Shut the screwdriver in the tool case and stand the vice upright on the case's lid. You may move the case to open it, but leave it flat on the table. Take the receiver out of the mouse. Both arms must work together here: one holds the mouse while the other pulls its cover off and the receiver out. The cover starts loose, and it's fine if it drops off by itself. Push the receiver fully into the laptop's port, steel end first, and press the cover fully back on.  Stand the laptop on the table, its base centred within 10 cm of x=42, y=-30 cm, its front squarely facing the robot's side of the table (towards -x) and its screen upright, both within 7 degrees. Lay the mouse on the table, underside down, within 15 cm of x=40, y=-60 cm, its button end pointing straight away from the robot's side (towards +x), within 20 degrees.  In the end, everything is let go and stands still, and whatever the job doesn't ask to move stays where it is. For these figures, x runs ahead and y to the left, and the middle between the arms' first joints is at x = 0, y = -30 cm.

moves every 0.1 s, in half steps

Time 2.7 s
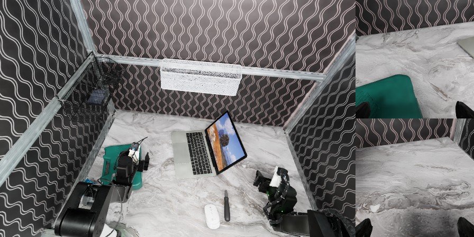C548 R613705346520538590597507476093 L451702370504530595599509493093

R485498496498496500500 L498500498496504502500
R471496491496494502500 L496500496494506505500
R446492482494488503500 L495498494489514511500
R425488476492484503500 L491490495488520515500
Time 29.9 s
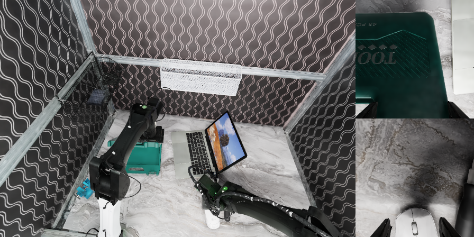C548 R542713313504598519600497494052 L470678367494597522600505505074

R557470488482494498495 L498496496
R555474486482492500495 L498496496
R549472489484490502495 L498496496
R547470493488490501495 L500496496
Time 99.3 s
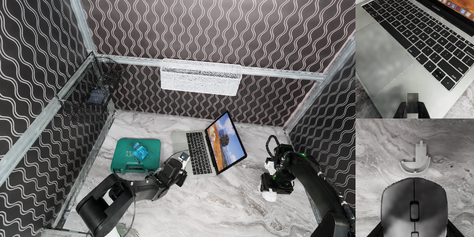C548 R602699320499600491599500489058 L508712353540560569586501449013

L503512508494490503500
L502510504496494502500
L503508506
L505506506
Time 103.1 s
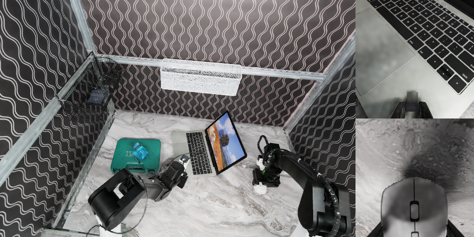C548 R604718334499600492599500489058 L509720354538562569588501452018

L500500500500500500509
L500500502500500500509
L500500500500500500505
hold
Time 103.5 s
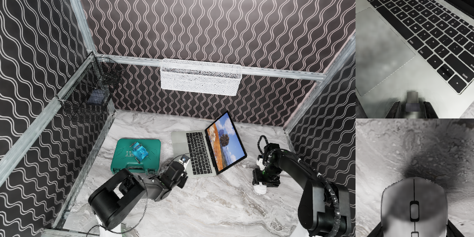C548 R604718334499600492599500489058 L509720354538562569588501452026

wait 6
R500502498 L500498502502500498500
R500502498 L500498500504500498500
R500506500 L500498500508500495500
R502508502 L498498500511500493500
R502512502 L500498502511500493500
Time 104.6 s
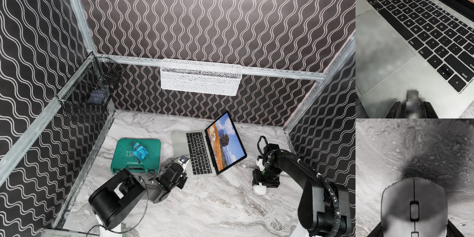C548 R604719334499600492599500489058 L509720353539558571588500452026

R502514502 L502496504509500493500
R502516502 L502496504506500497500
R502516502 L502496502
R502512502
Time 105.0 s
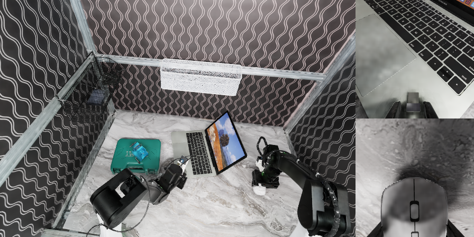C548 R604721334499600492599500489058 L509719354540556573588500452026

R502512502
R502510500
R502510500
R502508502
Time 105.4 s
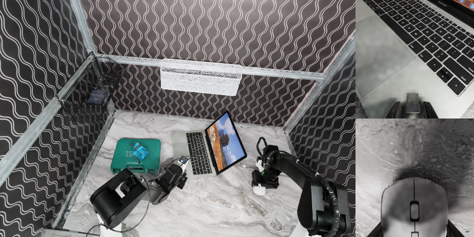C548 R604721334499600492599500489058 L509719354540555573588500452026

R502506502
R502506500
R502506500
R502506498
R502506498
R500506498
R500506498
R500504498
R500504498
R500504498
R500504498 L500500500500500500495
R500504498 L500500500500500500495
R500504498 L500500500500500500490
R500504498 L500500500500500500490
